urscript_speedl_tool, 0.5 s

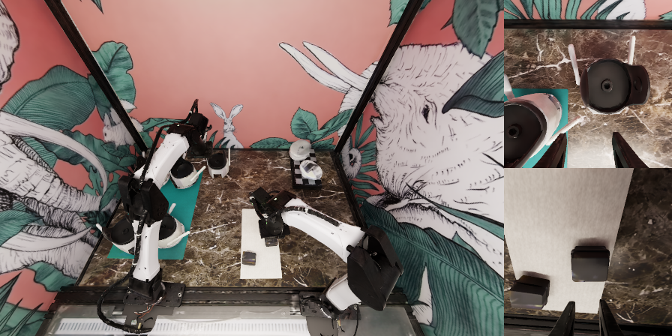R 82 706 248, 0 100 -1, 99 0 13, 24. L -210 616 587, 2 89 45, 100 -2 0, 45. Camera 795, 1 77 64, 100 -1 0

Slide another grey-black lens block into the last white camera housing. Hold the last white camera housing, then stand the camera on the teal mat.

speedl(in_tool([0.000, 0.000, 0.000, 0.00, 0.00, 0.00]), a=5) # right
rq_move(192) # right
speedl(in_tool([0.001, 0.000, 0.026, 0.01, 0.00, 0.00]), a=5) # left
rq_move(136) # left
